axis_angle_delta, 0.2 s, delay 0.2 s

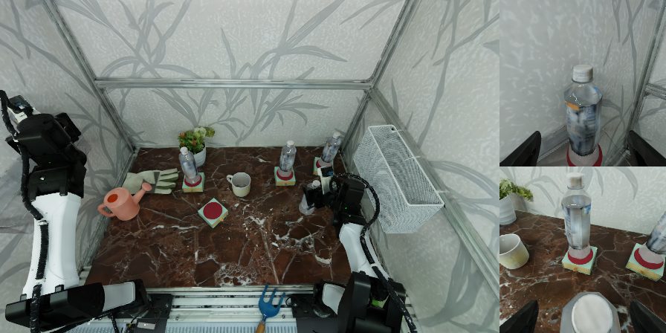R 366 -310 194, 85 30 -42, 33 -94 0, 85. L 335 494 510, 62 79 -1, 79 -62 -1, 84. Camera -114 -55 896, 63 -1 -77, 0 -100 1

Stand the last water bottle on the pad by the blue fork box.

right position: 0.3 -0.2 -4.9; rotation: 0.31 -0.95 0.02 11.3; gripper: 9.5
left position: 0.0 0.0 0.0; rotation: 0.48 0.54 -0.69 0.1; gripper: 8.5
